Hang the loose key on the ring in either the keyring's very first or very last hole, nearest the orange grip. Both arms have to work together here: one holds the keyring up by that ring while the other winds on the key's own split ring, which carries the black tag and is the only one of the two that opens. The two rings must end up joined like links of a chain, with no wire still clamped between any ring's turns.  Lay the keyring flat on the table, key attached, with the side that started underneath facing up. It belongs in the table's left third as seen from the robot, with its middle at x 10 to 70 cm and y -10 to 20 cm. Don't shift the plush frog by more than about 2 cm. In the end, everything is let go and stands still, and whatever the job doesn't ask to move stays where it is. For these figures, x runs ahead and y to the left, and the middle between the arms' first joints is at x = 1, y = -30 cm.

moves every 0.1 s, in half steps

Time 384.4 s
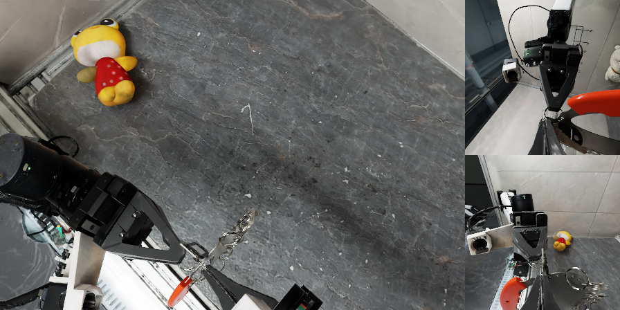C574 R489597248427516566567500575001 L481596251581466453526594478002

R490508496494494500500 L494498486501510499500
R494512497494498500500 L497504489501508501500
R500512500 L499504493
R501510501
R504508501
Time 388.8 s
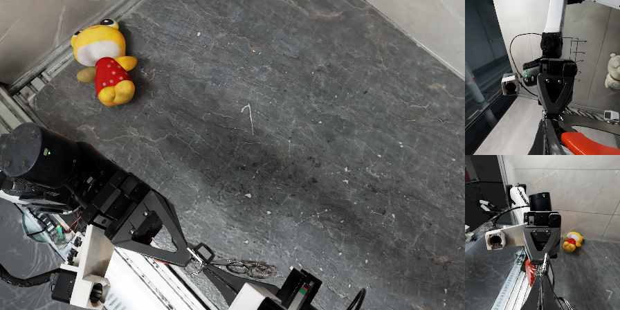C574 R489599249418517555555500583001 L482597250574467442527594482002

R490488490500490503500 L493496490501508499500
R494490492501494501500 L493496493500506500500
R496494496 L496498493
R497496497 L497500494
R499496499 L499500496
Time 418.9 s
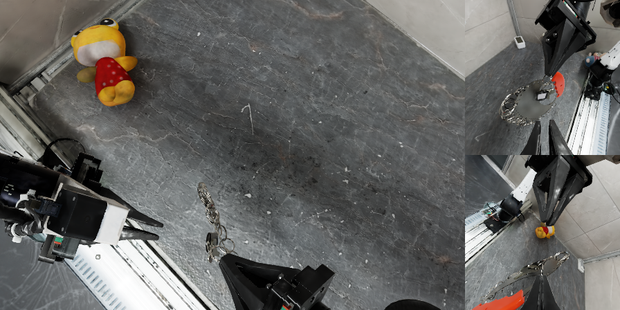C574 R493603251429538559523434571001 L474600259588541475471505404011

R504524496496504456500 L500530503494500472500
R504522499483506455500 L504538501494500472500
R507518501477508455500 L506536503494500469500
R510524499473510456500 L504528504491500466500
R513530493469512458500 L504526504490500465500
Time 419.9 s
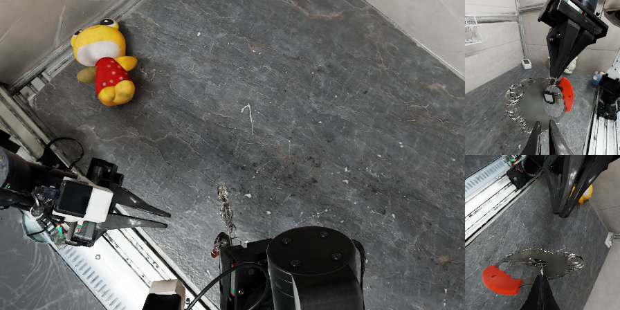C574 R493614253459580545504453588001 L474616262596510476475505403011

R508502489483516489500 L500508492496508484500
R506498489483526497500 L501504493497508489500
R506494489483534503500 L501500490499508490500
R503490489483540509500 L503502489499508493500
R503488491483546511500 L503506489500508494500
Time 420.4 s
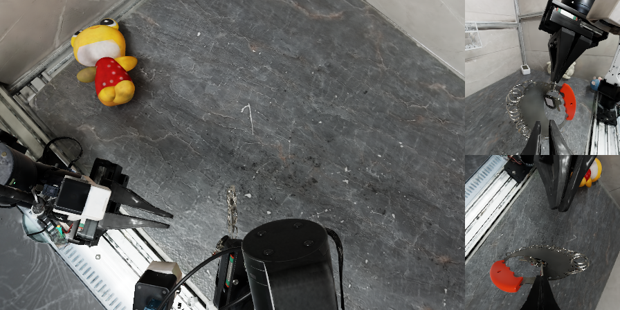C574 R493615253467585542519463591001 L475616263597504474474505404011

R503490491482548513500 L504506490501508496500
R501488493482548513500 L506510491501508496500
R503488494482548516500 L506512491500508497500
R503488494482548516500 L506514489501510499500
R501488493482548516500 L506514486501510499500
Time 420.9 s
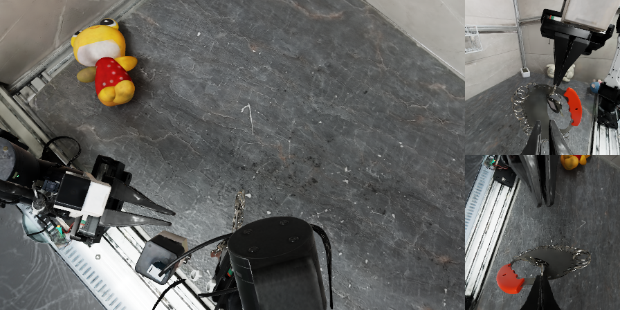C574 R494615253471586541544474586001 L475615263596502474473505404011

R500488492483548514500 L506514486501510499500
R500488492483548514500 L507516487501510499500
R503490491483550514500 L508518489501508501500
R504488493485550516500 L508516489501508501500
R503490491483550517500 L507516487501510499500
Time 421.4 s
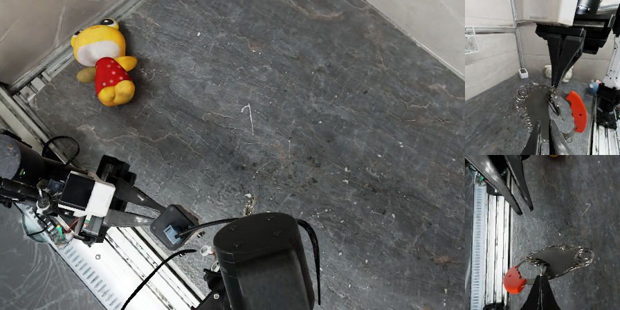C574 R493615253474588540572490569001 L477615263596501471471505404011

R501488493483548517500 L506514489501508499500
R500488494485548516500 L506514489501508499500
R500488494487534510500 L504512487501508499500
R500490492493522504500 L503514489500508500500
R501488490496510501500 L503516491
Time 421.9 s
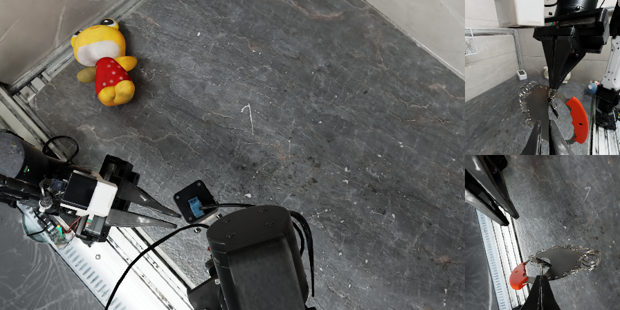C574 R493615253476589538586501551001 L477615263595500470470505405011

R501488490 L501516490
R501488490 L501518490
R501488493 L501514493
R500490494 L501506496
R500494497
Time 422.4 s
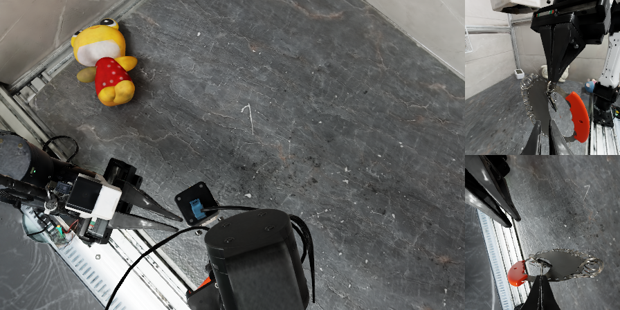C574 R493614252477590538587501550001 L477617262595501467467505406011

hold
hold
hold
hold
hold
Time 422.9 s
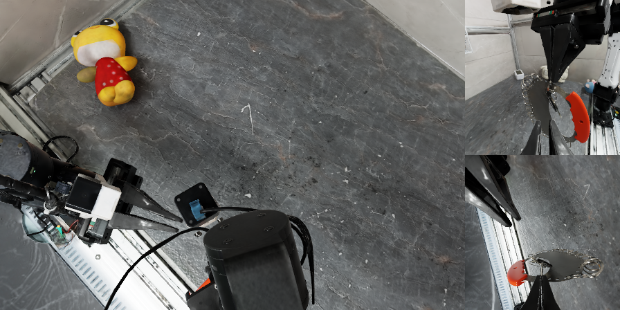C574 R494614252477590538587501550001 L477617261594500467467505406011

hold
hold
hold
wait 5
R499490499513500507500 L500490497503496506500
R499482496524502513500 L503480494504494510500
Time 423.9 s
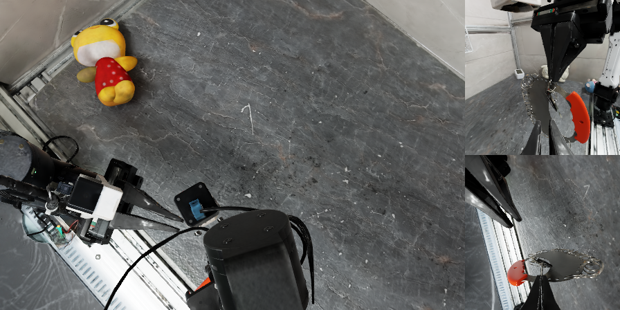C574 R494614252477589539587501550001 L478617261594502467467505406011

R499474493534502520500 L501466493504492513500
R497460492541502524500 L501450501506488511500
R494450500545502528500 L500448506506486511500
R490452507545502528500 L501454507506484514500
R489456511544502529500 L501460507504484516500
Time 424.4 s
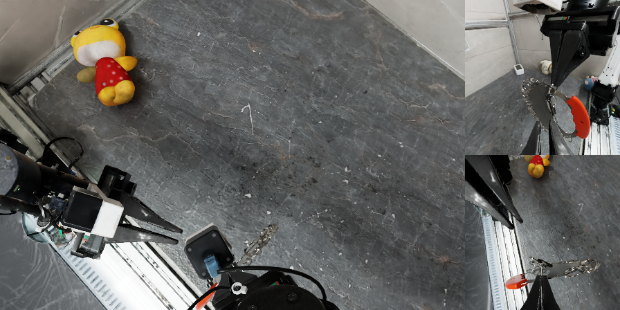C574 R494610248469577556586499550001 L479610257595511469468506405011

R490456513544502529500 L500462508506484517500
R492452514545502531500 L501462510506484523500
R492446514547502529500 L504460510507486527500
R490444513547502529500 L506464508509486534500
R490444513547502529500 L504470507509488540500
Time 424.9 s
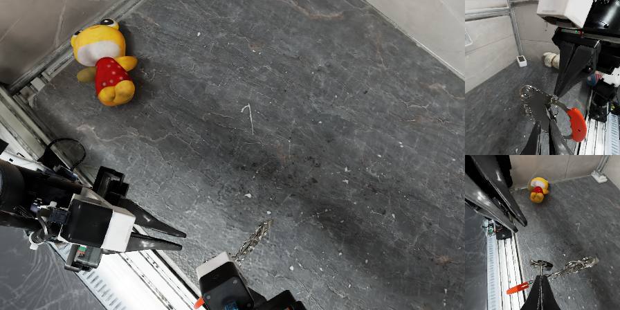C574 R493607247461561569587500549001 L481602256594523474472506404011

R490442513545502528500 L503476506510488544500
R492440511547502527500 L499478507512488545500
R492438511548504528500 L496482507513490547500
R493438510548504528500 L492484509513490547500
R494434509550504527500 L490486510513490547500
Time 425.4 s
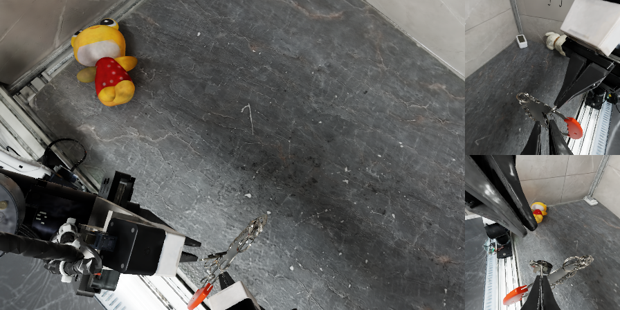C574 R493604246457542580588500547001 L485594253586547480475505403011

R493430510550502527500 L487488510514492548500
R494436509543502522500 L480498514512494537500
R497444509533502518500 L473506519507496524500
R499452507524502513500 L466516520504496516500
R499460504520502511500 L472506517501496510500
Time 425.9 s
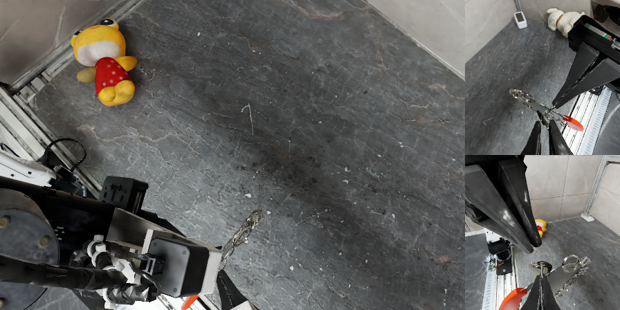C574 R492600247455527585589501547001 L486593252575564485476506403011

R500468503517502508500 L480496514
R500470503517502508500 L483492514
R503472503514502506500 L487490510
R500474503511500506500 L492492506
R500480503509500503500 L494494506
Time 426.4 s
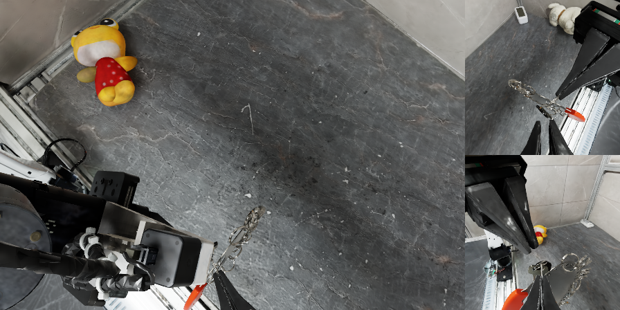C574 R492597247454520587588501547001 L484593254574566486477505403011

R501488501 L499496504
R501494501 L500496503
hold
hold
hold
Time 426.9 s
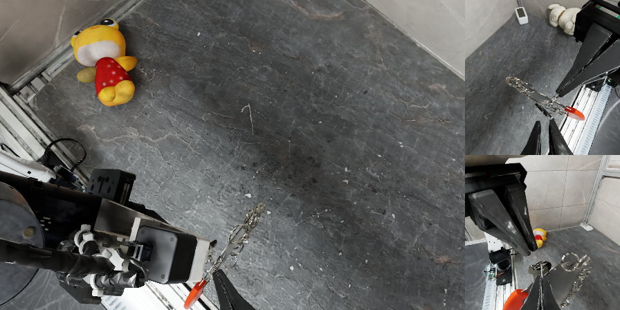C574 R492595248454518587588501547001 L484593254574566486477505403011

hold
hold
hold
hold
hold
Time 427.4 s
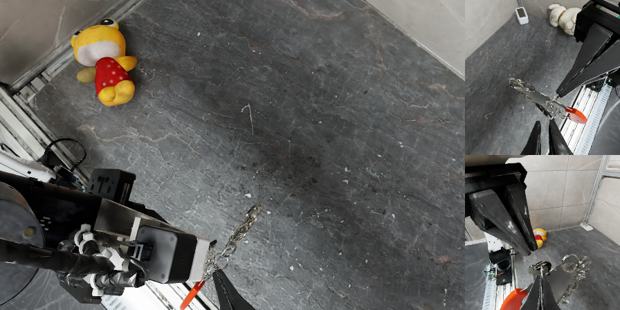C574 R492595248454518587588501547001 L484593254574566487477505403011

hold
hold
hold
hold
hold
